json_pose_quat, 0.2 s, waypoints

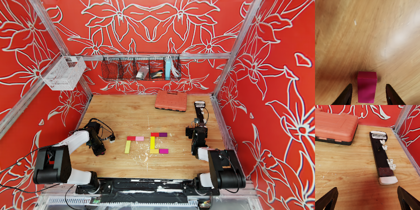R 353 -324 86, 88 -16 -44, -11 -98 15, 93. L 209 319 28, 0 0 -100, -82 -58 0, 49. Camera -121 -82 899, 64 3 -77, 1 -100 -2
{"right": {"position": [0.353, -0.324, 0.086], "rotation": [0.092, 0.848, -0.009, 0.521], "gripper": 0.093}, "left": {"position": [0.209, 0.319, 0.028], "rotation": [0.002, -0.888, 0.459, 0.000], "gripper": 0.049}}

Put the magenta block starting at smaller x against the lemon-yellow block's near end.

{"right": {"rotation": [0.092, 0.848, -0.009, 0.522]}, "left": {"position": [0.211, 0.321, 0.017], "rotation": [0.000, -0.888, 0.459, 0.003], "gripper": 0.051}}
